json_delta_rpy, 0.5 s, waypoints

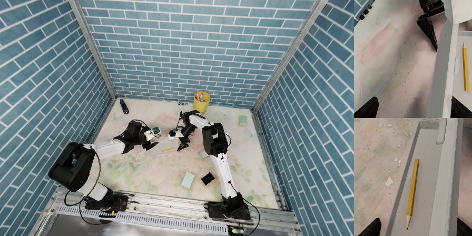R 346 -19 19, -45 58 -68, 85 51 -13, 84. L 355 114 86, 57 -52 -64, -81 -49 -33, 82. Camera -122 -42 861, 64 2 -77, 5 -100 2

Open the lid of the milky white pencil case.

{"right": {"position": {"x": 12.1, "y": -2.1, "z": 1.4}, "rotation": {"roll": 1.6, "pitch": -1.3, "yaw": -2.2}}, "left": {"position": {"x": -16.0, "y": -12.4, "z": -7.3}, "rotation": {"roll": -1.5, "pitch": 3.9, "yaw": -3.7}}}
